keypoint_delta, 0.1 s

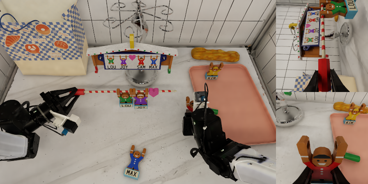R 198 623 333, 1 52 86, 100 -5 2, 35. L -206 560 369, 74 0 68, 4 100 -4, 20. Camera 714, 1 83 56, 100 -1 0

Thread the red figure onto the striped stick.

R486485506535464518465469516 L500500500499481501501520499
